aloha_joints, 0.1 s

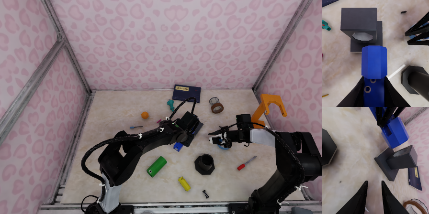R joints -1 100 46 -9 -47 -103, 345 -187 52, 31 73 -61, 81 14 57, 30. L joints -48 111 80 -29 -5 -9, 329 -42 88, 39 -31 -87, -61 -79 0, 34. Camera -108 85 871, 63 -1 -78, -1 -100 0
[-0.846, 1.938, 1.405, -0.512, -0.091, -0.155, 0.36, -0.020, 1.747, 0.804, -0.165, -0.823, -1.796, 0.32]

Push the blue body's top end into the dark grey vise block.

[-0.800, 1.984, 1.417, -0.505, -0.068, -0.110, 0.00, -0.020, 1.747, 0.804, -0.165, -0.823, -1.796, 0.32]
